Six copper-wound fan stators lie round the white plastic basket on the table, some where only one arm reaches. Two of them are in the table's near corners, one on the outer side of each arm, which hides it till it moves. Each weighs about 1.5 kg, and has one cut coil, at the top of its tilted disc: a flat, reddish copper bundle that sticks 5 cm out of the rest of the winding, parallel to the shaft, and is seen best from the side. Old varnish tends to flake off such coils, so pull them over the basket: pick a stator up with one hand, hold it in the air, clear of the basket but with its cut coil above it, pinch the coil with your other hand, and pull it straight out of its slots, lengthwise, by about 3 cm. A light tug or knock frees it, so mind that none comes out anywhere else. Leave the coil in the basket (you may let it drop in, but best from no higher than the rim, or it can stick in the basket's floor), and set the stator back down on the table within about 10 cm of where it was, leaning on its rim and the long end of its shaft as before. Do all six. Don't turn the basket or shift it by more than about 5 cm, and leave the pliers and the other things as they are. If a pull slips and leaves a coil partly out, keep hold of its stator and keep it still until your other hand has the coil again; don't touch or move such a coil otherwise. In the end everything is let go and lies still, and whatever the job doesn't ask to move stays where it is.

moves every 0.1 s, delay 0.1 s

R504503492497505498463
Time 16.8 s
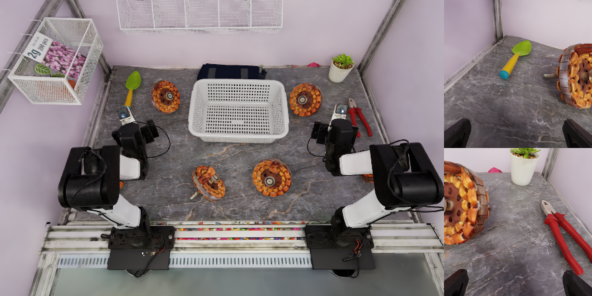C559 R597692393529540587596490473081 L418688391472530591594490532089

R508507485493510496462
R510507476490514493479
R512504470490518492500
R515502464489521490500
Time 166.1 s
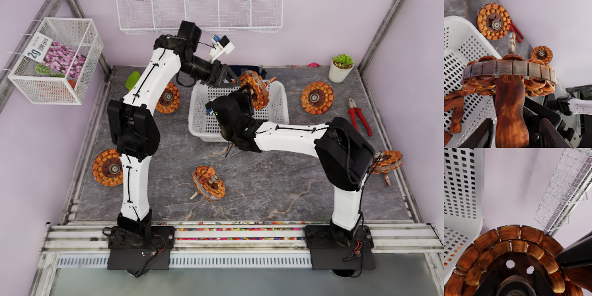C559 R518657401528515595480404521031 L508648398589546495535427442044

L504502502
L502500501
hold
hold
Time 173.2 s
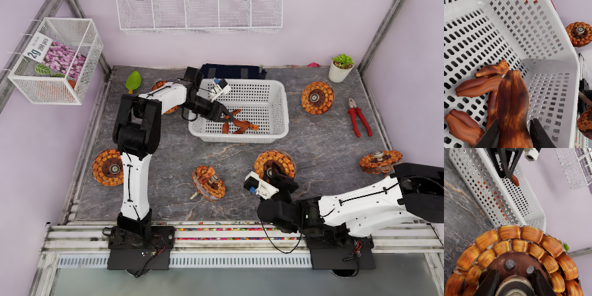C559 R534683343481521596556422528031 L504691396585552494539430441039

R502531497494498502490 L500511503500498504521
R504530498496499498490 L500511502499498504500
R507531498497499495490 L499507501494495504484
R509532498497498493490 L499503499489493504484
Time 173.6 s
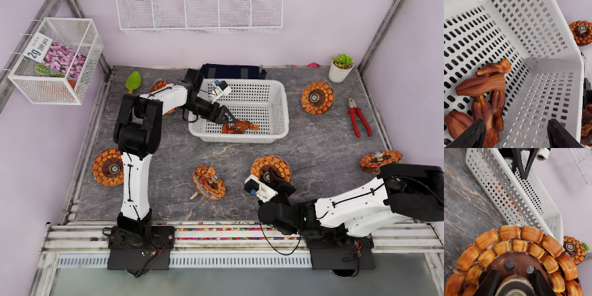C559 R532689342477525594559427534031 L504691396585553494540430441053

R510532496496498490540 L498496498484490504491
R510531495495497489540 L498490498481489504500
R510527493493496487540 L496481499478487504500
R513536488489492479513 L495474501477486503500
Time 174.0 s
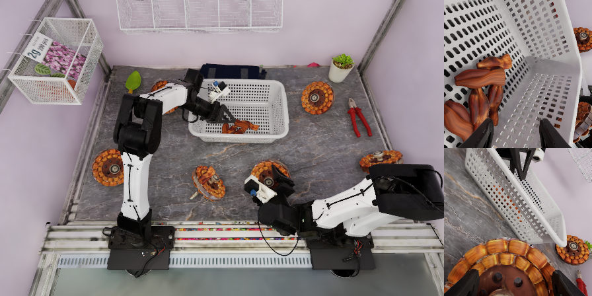C559 R530685343477520595568433530075 L504689396584554493547422459044

R516540483485489472508 L493470500476485503500
R518541480483487467500 L491468498475485502500
R524544481484489465500 L489465498475484502500
R530550481485492463500 L488462498475483501500
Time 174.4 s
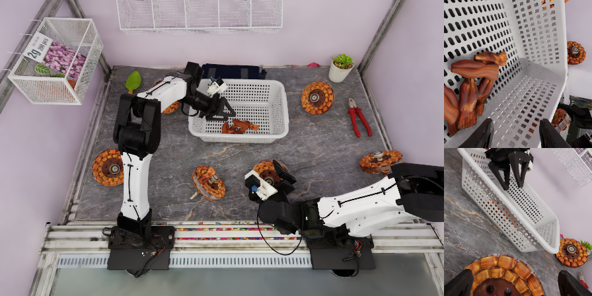C559 R529677340474521594570436533080 L502683396583555492553417484044

R531553479486494464500 L488459497475483500500
R530548479488495466500 L489456496475484500500
R526542480487496472500 L489453497476484499500
R524539482487496477500 L489453496476484499500
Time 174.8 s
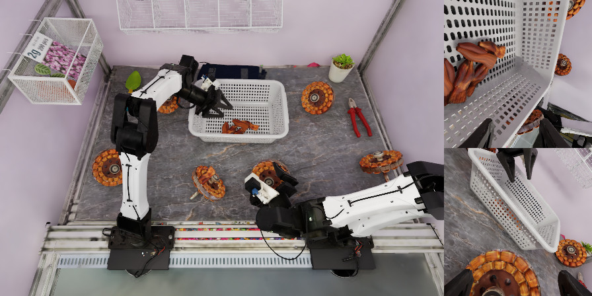C559 R528675336472525593567436537080 L500676397583555492555417508044

R521543486486496480472 L490460494479486499500
R520548489486495481472 L492465493482488499500
R518551491486494481484 L493468493484490499500
R513553490485492482500 L493468494486491499500
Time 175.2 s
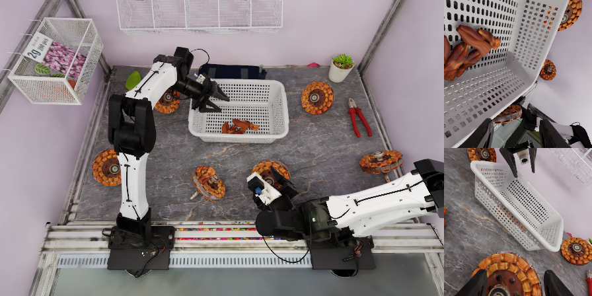C559 R528671334470525592575446539052 L498669396584553492553421532044

R506555488482490487500 L491463496484489499500
R501557487480489490500 L489461496481487500500
R496559486478488493500 L489460496480486500500
R493562485477487494500 L489462494479486500500
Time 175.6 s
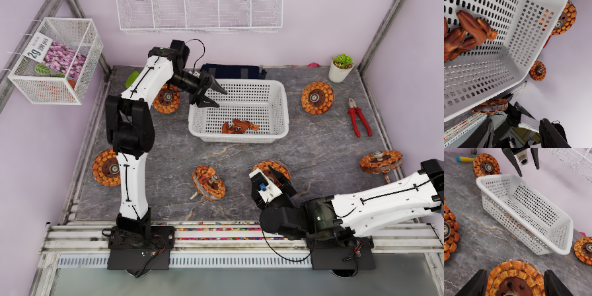C559 R523668333461525589582465546052 L495659398585553494549427548044

R494565485478487492500 L491471493482488500500
R495566484480486489500 L493477493485491499500
R496567483482486487500 L494481494488493499500
R497568483482486486500 L495480495491494499500
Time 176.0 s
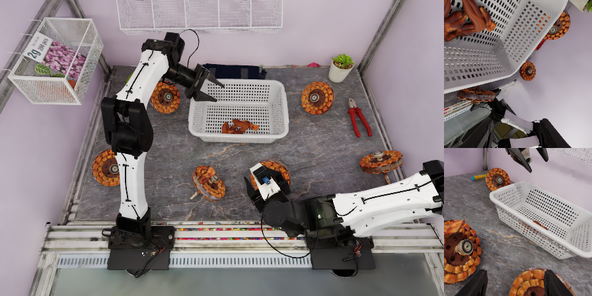C559 R519667333454525585584482551052 L494655397585552494545434560044

R494568482481485489500 L495481497493494499500
R490569481479484492500 L495483497493494499500
R494570482482485487500 L495485497494495499500
R498572482485485481500 L496486497496497499500
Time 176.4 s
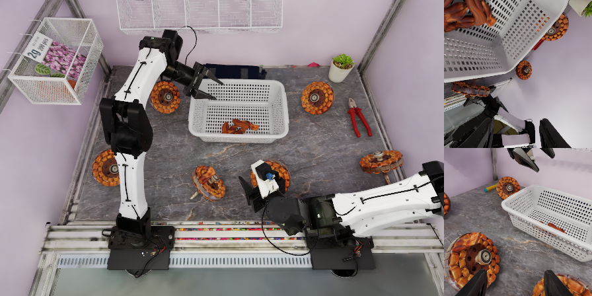C559 R515665332447523581584502555052 L493653397585552495542437565044

R503574483488486476500 L497487497498498499500
R506576484489486473500 L497489496
R508577484490487471500 L498492497
R508578484490487471500 L498492497
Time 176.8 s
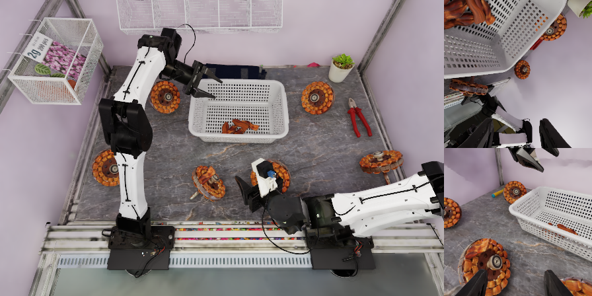C559 R513668331444525579582505556052 L493652397586552495541438566044

R509571485491488472500 L498492497
R501556485488487483500 L498491498
R492539485485488496500 L498491499
R486528486483488506500 L499492499
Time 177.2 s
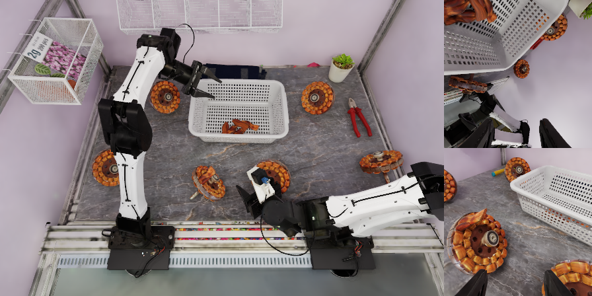C559 R514678330443534575580502560052 L492651397586551495541438568044

R481521485482489513500 L499495499
R480517486481489516500 L500498499
R478514485481489518500 L500498499
R479512486480488518500 L500498500
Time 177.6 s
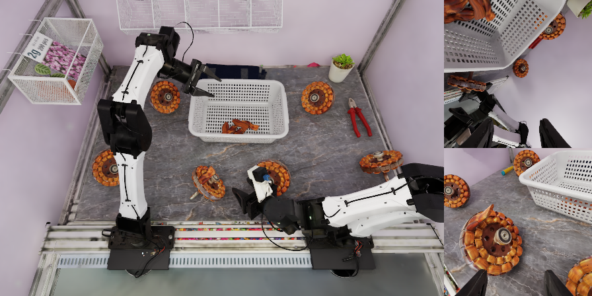C559 R510681330434532568575526561052 L492650397586551495540438568044

R479512485480487519500 L500498500
R481511487480487518500 L500498500
R482512487480487517500
R484511489481487516500
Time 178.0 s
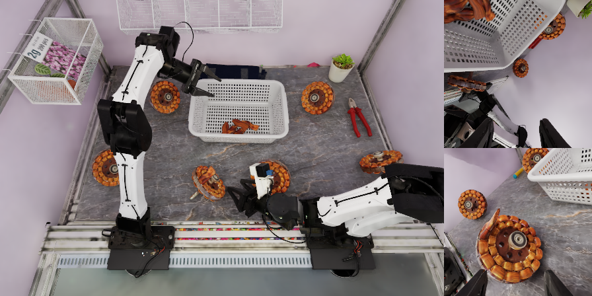C559 R506683330425527561565551557052 L492650397586551495540438568044

R485511490481487515500
R487513492483488511500
R488513493485489508500
R490513491489489504500
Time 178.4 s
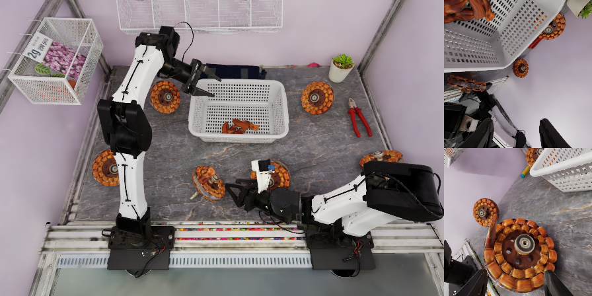C559 R504684333420522556553569549052 L492650397586551495540438567044

R492515491491490501500
R494517491493491498500
R495520492493492496500
R497522493494492495500
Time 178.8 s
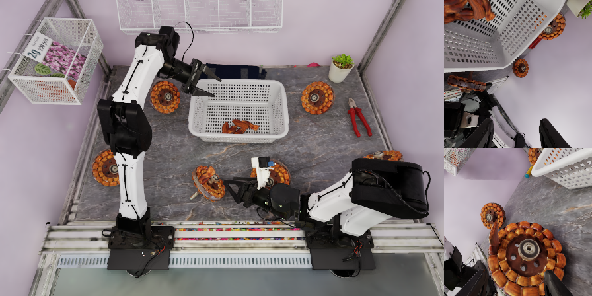C559 R502684334418519554548575546052 L492650397586551496540438567044

R498523493495493494500
R498522492496492493500
R497520489496492493500
R497518488496492493500
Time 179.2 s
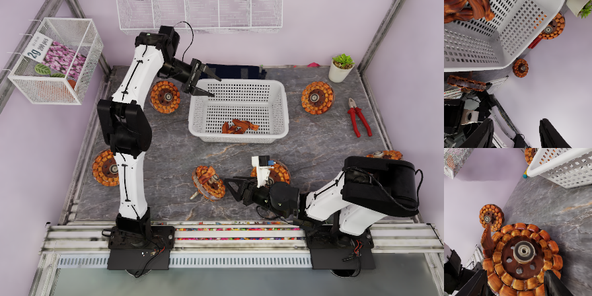C559 R503685336418519554547576544052 L492649397586551496540438567044

R497519487497492492500
R497519487497492492500
R498519488497492492500
R498519489497493492500
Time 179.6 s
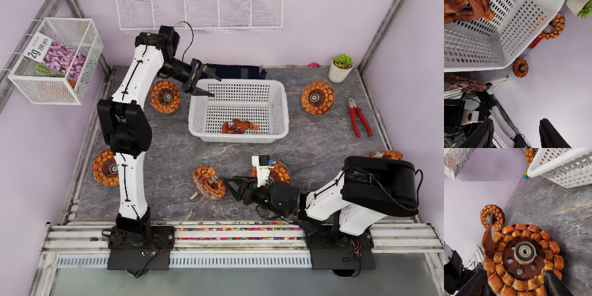C559 R502686335417519553546577544052 L492649397586551496540438567044

R499517491498494492500
R500514493498496494500
R501509497499498496500
R501504499
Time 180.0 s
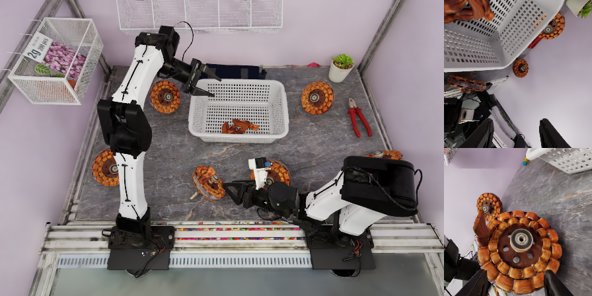C559 R502690333416526548548575545052 L492649397586551496540438567044

hold
hold
R500498501
R500498501
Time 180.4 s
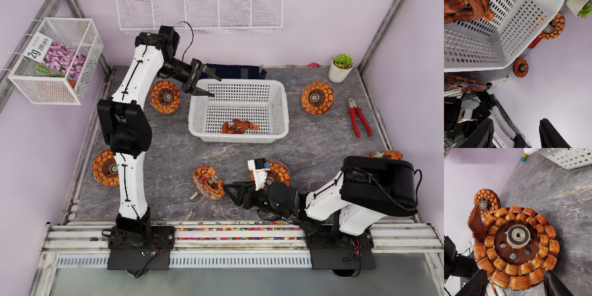C559 R502691332416527547549575545052 L492649397586551496540438567044

R500498501
R500498501
R500498501
R500498501
R500498502
R500498502
R494496505501497504500
R488493507501494507500
R483497513500493507500
R477495514500493508500
R471494514501494508500
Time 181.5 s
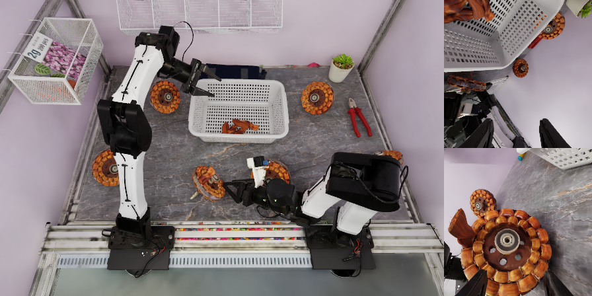C559 R500694338415527546548576544052 L492649397586551496540438567044

R471494511501495507500
R477494506501496505500
R480493505501497504500
R483495505501498503500
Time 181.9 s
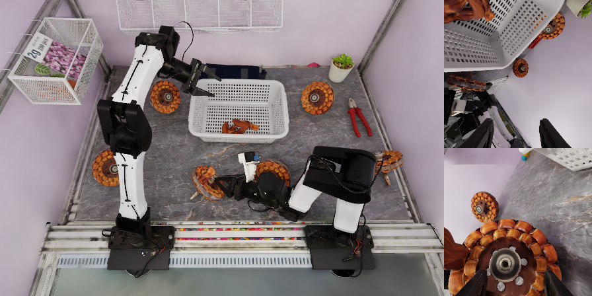C559 R494695340414524545545577545052 L492649397586551496540438567044

R483497506501498503500
R487498504
R488497503
R488495503500498502500
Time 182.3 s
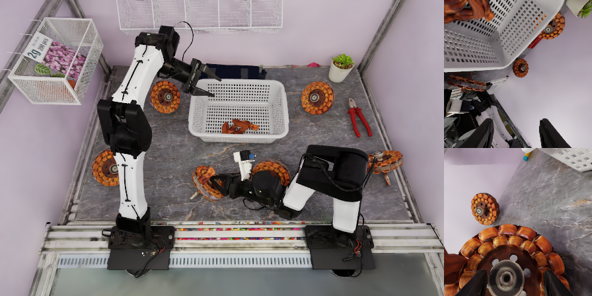C559 R491696342414524545545577546052 L492649397586551496540438567044

R487495504500498502500
R487498504
R489502504
R492504502499498500493
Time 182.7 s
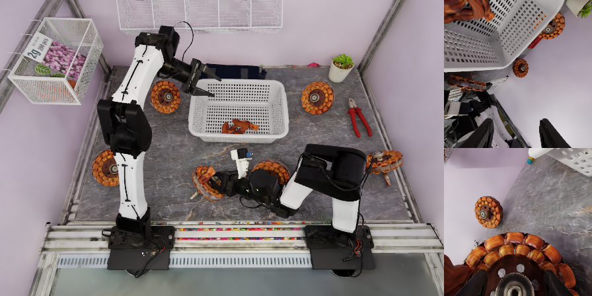C559 R488694343413522545543577546052 L492649397586551496540438567044

R494502501500498500493
R495501500
R495499500
R495498500
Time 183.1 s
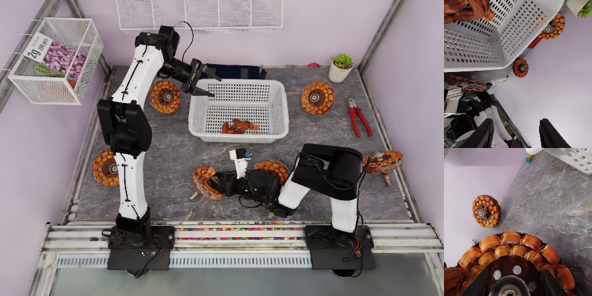C559 R488695343413523544544577546046 L492649397586551496540438567044

R495498500
R496498500500499501460
R497499500500499501460
R499501500499500500471
R499501500500500500471
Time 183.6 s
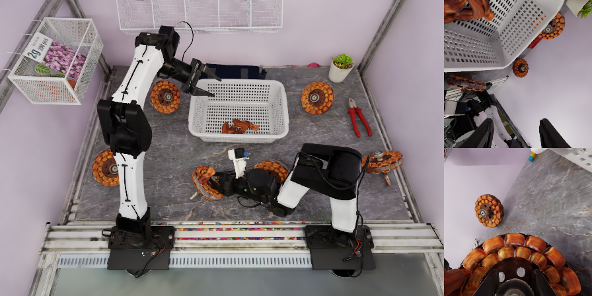C559 R487694343412522543542577547030 L492649397586551496540438567044

R500501501500500500471
R500501501
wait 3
R498496501
R496492502
R493484503
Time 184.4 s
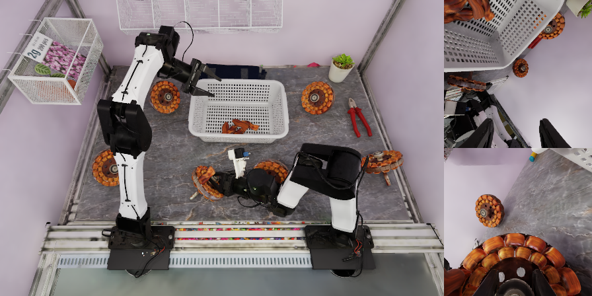C559 R486694343412521543542577547031 L492649397586551496540438567044

R492478503
R490467504
R486456504503500502490
R482443505505499504490
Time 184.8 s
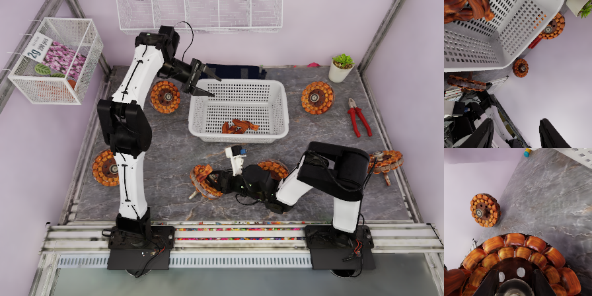C559 R485694344414530542547577542031 L492649397586551496540438567044

R479430506506499506490
R482431506507499510490
R479418507509499514490
R480419506511499517490
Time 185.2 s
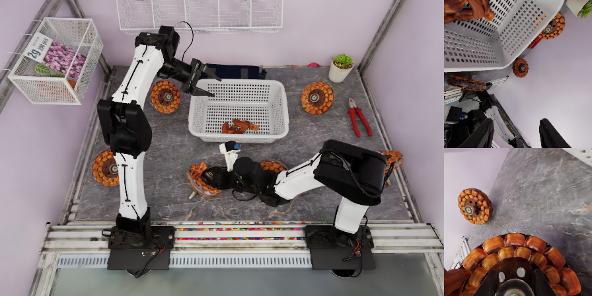C559 R483693345419542540557573538031 L492649397586551496540438567044

R481419505511499519490
R483420505512499522490
R484420506513500523490
R483420506513499523490
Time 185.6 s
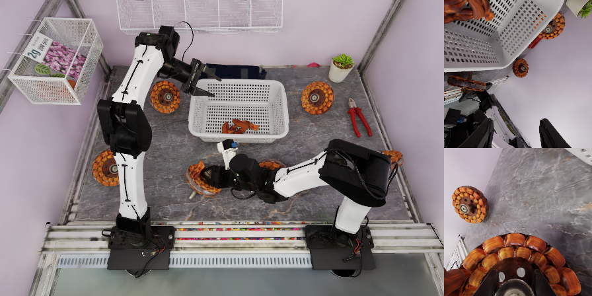C559 R483693345420545540559572537031 L492649397586551496540438567044

R483420505513499523490
R483421506513500524490
R483422507512500525490
R482424507511501526490
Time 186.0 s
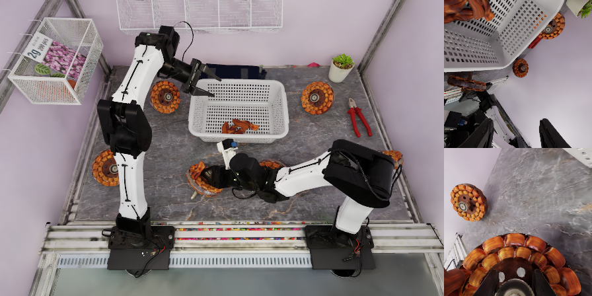C559 R484692345421546540560569540031 L492649397586551496540438567044

R481426507510501526490
R480428507509501527490
R474419508508500526490
R477429507507500523490
